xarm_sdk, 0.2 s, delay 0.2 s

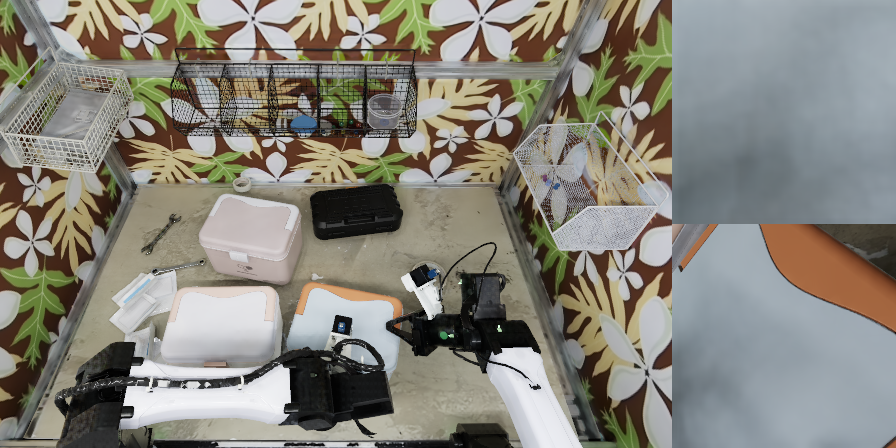R 209 -165 169, 29 79 -53, 56 -59 -58, 0. L 136 -60 129, 53 -11 -84, -21 -98 0, 42. Camera -106 -59 876, 63 0 -78, 0 -100 0
right.set_servo_cartesian([209.5, -165.2, 168.6, -132.7, -38.4, 9.5])
right.set_gripper_position(0)
left.set_servo_cartesian([136.1, -59.9, 129.2, -179.7, -33.1, -12.5])
left.set_gripper_position(374)

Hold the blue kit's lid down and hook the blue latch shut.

right.set_servo_cartesian([207.0, -171.1, 154.2, -135.6, -35.2, 9.7])
left.set_servo_cartesian([136.2, -60.1, 127.6, -180.0, -32.9, -12.2])
left.set_gripper_position(567)
